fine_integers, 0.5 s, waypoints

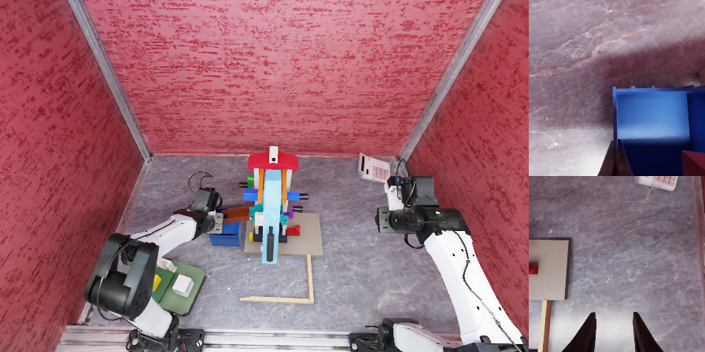R 288 -307 225, 52 0 -85, 0 -100 0, 33. L 359 225 65, 50 -1 -86, -2 -100 0, 2. Camera -122 37 898, 65 1 -76, 2 -100 1
28778,-30664,22510,30215,51,8561,3314,35935,22475,6489,30241,-321,8141,239

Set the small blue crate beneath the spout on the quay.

28781,-30661,22506,30221,55,8534,3308,36042,22468,6424,30301,-303,8022,2298
